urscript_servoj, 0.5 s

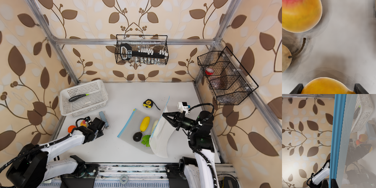R joints -9 38 33 -1 -73 84, 208 -176 314, 44 90 -3, -1 -3 -100, 3. L joints -28 69 27 -33 -26 -54, 222 267 40, 42 25 -87, 49 -87 -2, 59. Camera -114 -57 882, 63 1 -78, 0 -100 -1
servoj([-0.1529, 0.6694, 0.5808, -0.0119, -1.2669, 1.4705]) # right
rq_move(246) # right
servoj([-0.4869, 1.2129, 0.4786, -0.5691, -0.4472, -0.9461]) # left
rq_move(94) # left

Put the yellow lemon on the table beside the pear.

rq_move(253) # right
servoj([-0.4903, 1.2509, 0.4370, -0.4511, -0.4737, -0.9514]) # left
rq_move(108) # left
